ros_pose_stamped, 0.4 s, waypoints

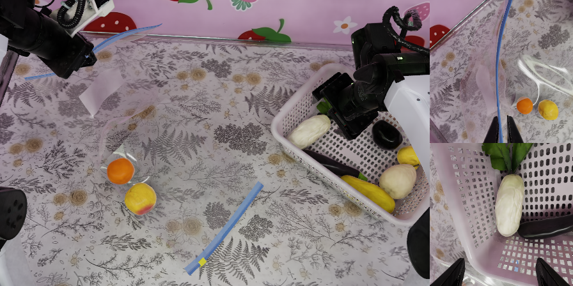R 431 -221 158, 29 20 -94, -68 -65 -34, 71. L 420 229 312, 40 -29 -87, -66 -75 -5, 8. Camera -17 4 839, 48 0 -88, 5 -100 2
right_pose: {position: {x: 0.4308, y: -0.2214, z: 0.1581}, orientation: {x: -0.903, y: 0.391, z: -0.095, w: 0.149}}
right_gripper: {position: 0.0709}
left_pose: {position: {x: 0.4203, y: 0.2290, z: 0.3116}, orientation: {x: 0.902, y: -0.347, z: 0.247, w: 0.067}}
left_gripper: {position: 0.0080}

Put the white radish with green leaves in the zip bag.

right_pose: {position: {x: 0.4443, y: -0.2421, z: 0.1597}, orientation: {x: -0.887, y: 0.421, z: -0.082, w: 0.169}}
right_gripper: {position: 0.0696}
left_pose: {position: {x: 0.4200, y: 0.2289, z: 0.3115}, orientation: {x: 0.902, y: -0.347, z: 0.247, w: 0.067}}
left_gripper: {position: 0.0000}
